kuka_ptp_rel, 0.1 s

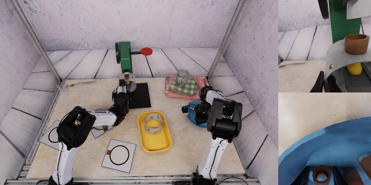R joints -14 119 82 -55 -1 -87, 369 -409 19, 0 -2 -100, 95 -31 1, 39. L joints -38 126 73 48 -47 5, 520 68 182, 99 17 0, 16 -97 -16, 5. Camera -133 -49 875, 65 0 -76, -2 -100 -2

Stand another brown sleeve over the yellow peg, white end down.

R: GRIP(11.3)
L: PTP_REL {A1 0.26, A2 0.61, A3 -0.47, A4 1.52, A5 0.69, A6 -6.43}
L: GRIP(0.0)
